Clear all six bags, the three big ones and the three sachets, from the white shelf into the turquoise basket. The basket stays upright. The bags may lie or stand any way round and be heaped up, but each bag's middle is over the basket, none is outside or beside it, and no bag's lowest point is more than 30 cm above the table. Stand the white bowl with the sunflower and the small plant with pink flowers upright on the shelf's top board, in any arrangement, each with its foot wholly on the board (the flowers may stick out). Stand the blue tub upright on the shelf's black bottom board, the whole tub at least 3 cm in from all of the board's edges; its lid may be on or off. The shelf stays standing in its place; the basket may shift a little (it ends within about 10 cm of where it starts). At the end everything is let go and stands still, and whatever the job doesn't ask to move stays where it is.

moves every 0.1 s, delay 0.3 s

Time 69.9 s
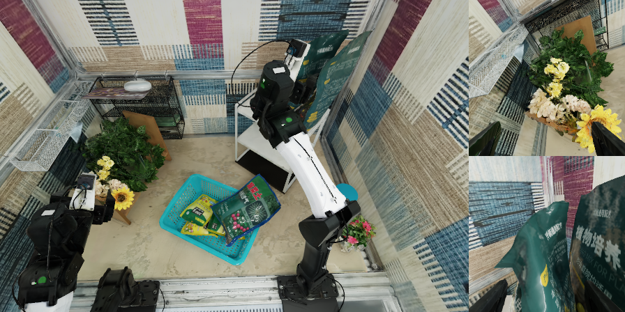C552 R548579392566493575575510435079 L393637328470529591587548514094

R500509515
R501509516
R502509516
R501510516
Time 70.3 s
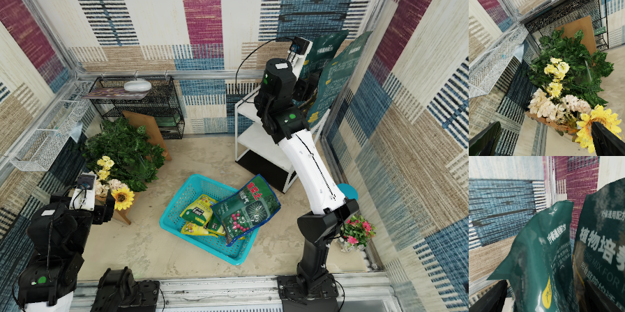C552 R549580394565493575576509435079 L393637328470529591587548514094

R500509514
R498508512
R498508511
R498508511
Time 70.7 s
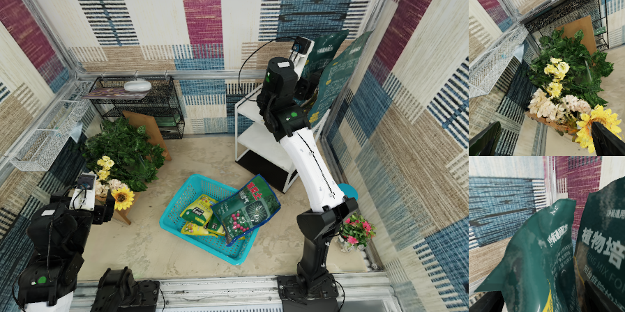C552 R551580395565493576576509435079 L393637328470529591587548514094

R498508511
R498508511
R498509509
R498509508
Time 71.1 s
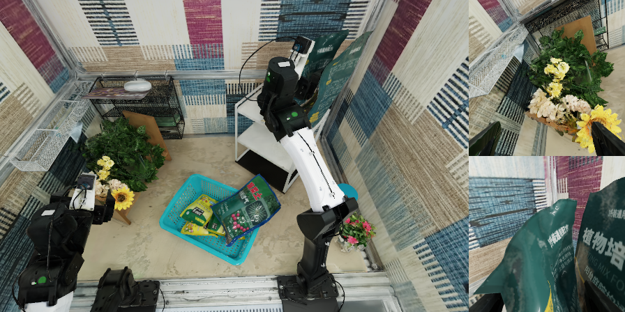C552 R551580396565493576576510436079 L393637328470529591587548514094

R499507506
R499506505
R499506504
R500505503
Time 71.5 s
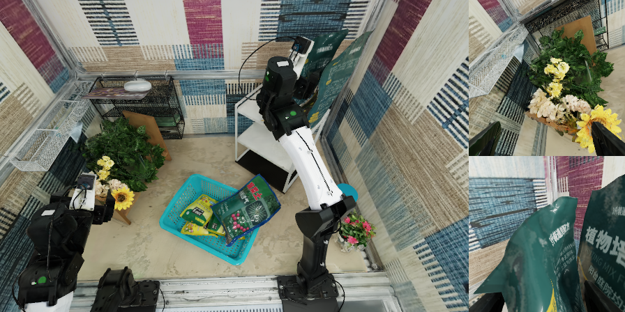C552 R550581397565493576576512436079 L393637328470529591587548514094

R500505503
R500505502
R500504502
R500504502
R500504502
R500503502
R500503502
R500503501
R500503501
R500503501
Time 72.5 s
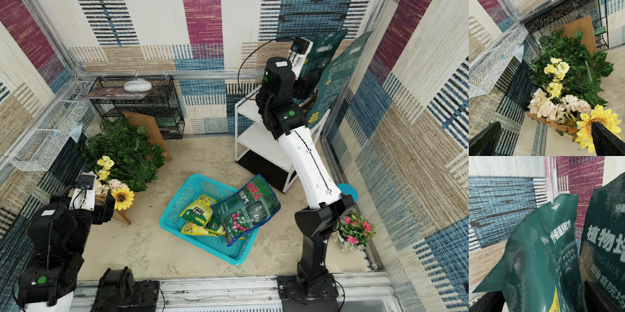C552 R550582398565493575575512435079 L393637328470529591587548514094

R500502501
R500502501
hold
hold
hold
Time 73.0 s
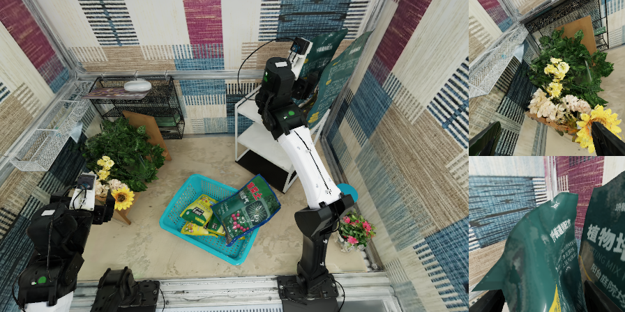C552 R550582398566493575575511435079 L393637328470529591587548514094

R500501501499500499460
R499501501499500499460
R498500501501499500460
R498499499501499500460
R498498499501499500460
R498498499500499500460
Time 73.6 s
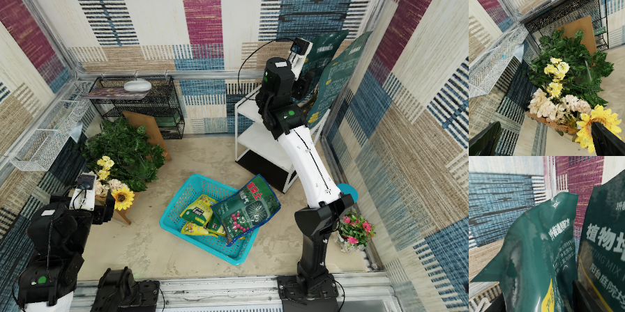C552 R551583398566494575575510434055 L393637328470529591587548514094

R498498499
R498498499
R498498499
R498498499
